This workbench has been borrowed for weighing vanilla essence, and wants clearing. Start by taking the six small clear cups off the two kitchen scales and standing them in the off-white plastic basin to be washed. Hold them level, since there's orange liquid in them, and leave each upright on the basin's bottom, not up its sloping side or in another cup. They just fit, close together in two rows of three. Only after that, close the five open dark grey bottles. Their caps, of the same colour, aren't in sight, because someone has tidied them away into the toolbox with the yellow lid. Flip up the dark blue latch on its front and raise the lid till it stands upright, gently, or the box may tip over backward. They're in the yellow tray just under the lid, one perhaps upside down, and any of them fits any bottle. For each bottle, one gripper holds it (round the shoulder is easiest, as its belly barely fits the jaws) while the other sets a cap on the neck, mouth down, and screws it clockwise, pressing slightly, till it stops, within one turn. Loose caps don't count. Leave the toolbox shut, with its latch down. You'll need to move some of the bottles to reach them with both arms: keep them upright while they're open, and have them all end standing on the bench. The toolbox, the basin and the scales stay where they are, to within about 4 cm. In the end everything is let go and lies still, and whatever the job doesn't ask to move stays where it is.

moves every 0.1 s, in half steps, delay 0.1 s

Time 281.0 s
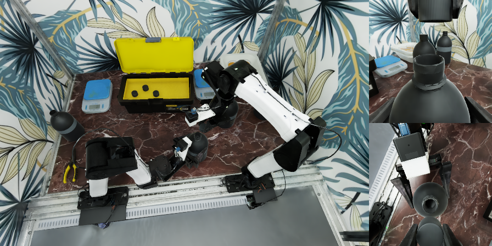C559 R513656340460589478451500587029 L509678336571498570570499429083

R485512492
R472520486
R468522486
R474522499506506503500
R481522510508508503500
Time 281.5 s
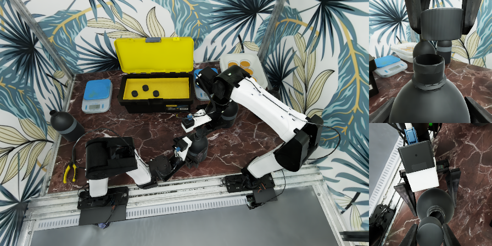C559 R509660336462589474449503586029 L509678336571498570570499429083

R486518512508508503500
R490512513509506505500
R494510513509506505500
R499514510508504503500
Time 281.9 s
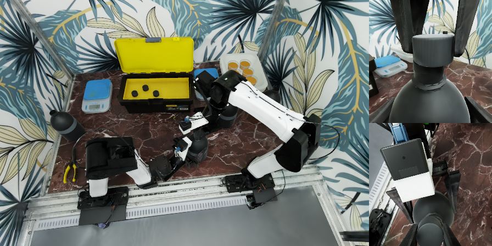C559 R508663336461589476450502586029 L509678336571498570570499429083

R501518508504504501500
R501518506502520498500
R501518504500534498500
R497508504500546500500
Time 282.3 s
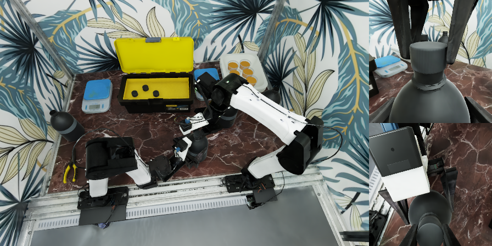C559 R508666337459589480455500589029 L509678336571497570570499429083

R497496504502552500500
R497496506500556500500
R497496506498558500500
R497496508498560502500
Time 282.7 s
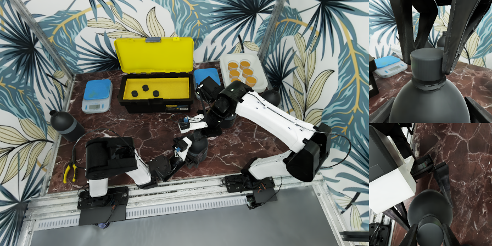C559 R508666337456589491477499597029 L509678336571497570570499429083

R499496508500560502500
R499496508500560502500
R499494508500560502500
R499494508500562502500
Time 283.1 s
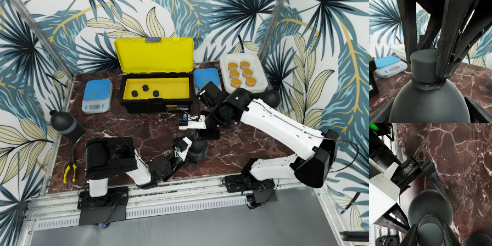C559 R509666337456590502503499600029 L509678336572497570570499428083

R499494508499562504500
R501494508499562504500
R501492508499562506500
R501490508499562506500
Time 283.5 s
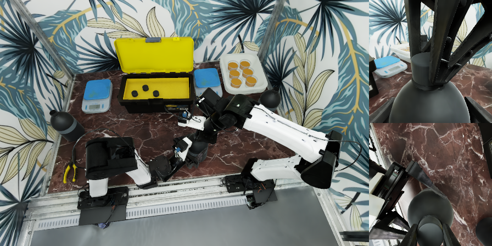C559 R509667337459590512526499597029 L509678336572497570570500428083

R503490510501562506500
R503490510501562506500
R503490510503562506500
R503490510503564506500
